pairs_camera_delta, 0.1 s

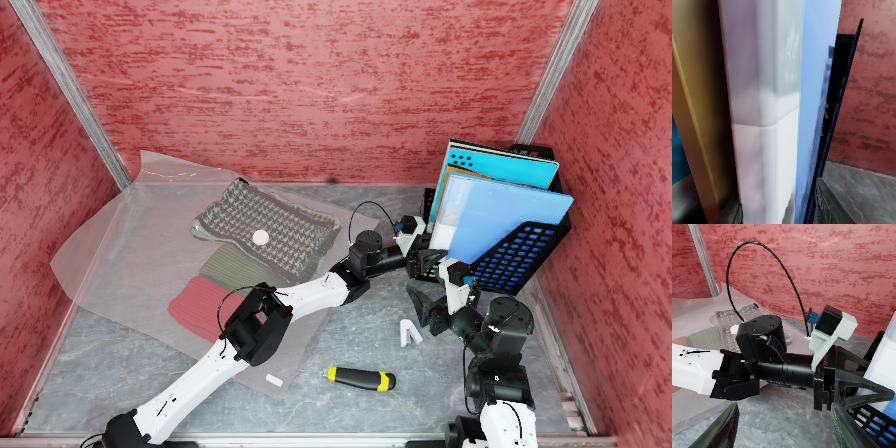R 173 115 761, -50 -55 67, 87 -38 33, 60. L 242 52 926, 97 -24 6, 21 66 -72, 47. Camera 872, 1 -64 -77

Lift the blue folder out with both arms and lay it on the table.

R: position x=+0 y=+0 z=+0 grip=-1 | L: position x=-1 y=-6 z=-3 rotation rx=+0.4 ry=+0.3 rz=-0.4 grip=-5
